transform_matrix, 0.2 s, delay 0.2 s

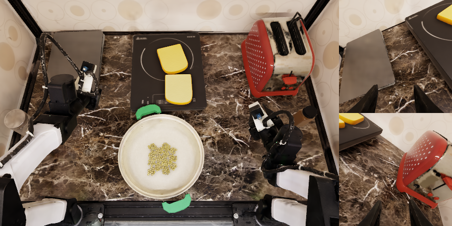R 332 -310 97, 95 11 -29, 24 -83 50, 42. L 407 259 143, 81 -11 -57, -29 -93 -24, 54. Camera -6 -8 847, 40 0 -92, 0 -100 -1
right matrix: 0.187 0.245 0.951 0.332 0.549 -0.829 0.105 -0.310 0.815 0.502 -0.290 0.097; gripper: 0.042
left matrix: 0.505 -0.288 0.814 0.407 -0.359 -0.927 -0.106 0.259 0.785 -0.238 -0.572 0.143; gripper: 0.054

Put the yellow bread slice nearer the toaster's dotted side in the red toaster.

right matrix: -0.132 0.364 0.922 0.337 0.732 -0.591 0.339 -0.277 0.668 0.720 -0.189 0.105
left matrix: 0.470 -0.611 0.637 0.412 -0.587 -0.755 -0.292 0.199 0.660 -0.237 -0.713 0.147
